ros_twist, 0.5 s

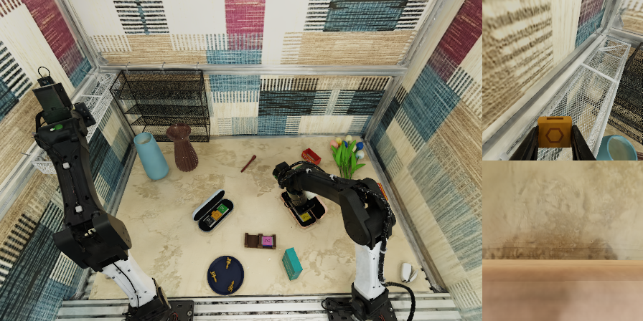R 347 -184 24, 11 -33 -94, -91 -42 4, 31. L 460 554 405, 75 51 -42, 57 -82 0, 31. Camera -108 54 875, 63 0 -77, -1 -100 -1

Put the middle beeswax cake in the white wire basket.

right_twist: {linear: {x: -0.001, y: 0.002, z: 0.000}, angular: {x: 0.01, y: 0.00, z: 0.00}}
right_gripper: {position: 0.000}
left_twist: {linear: {x: 0.000, y: 0.000, z: 0.000}, angular: {x: 0.00, y: 0.00, z: 0.00}}
left_gripper: {position: 0.000}
